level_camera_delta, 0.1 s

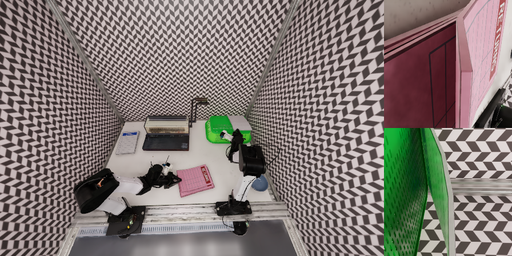R 332 732 605, 32 6 95, 0 -100 6, 2. L -81 831 281, 86 48 16, 46 -88 14, 2. Camera 883, 0 76 65, 100 0 0

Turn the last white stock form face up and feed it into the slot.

R500500500500500500498 L497506486497504500498
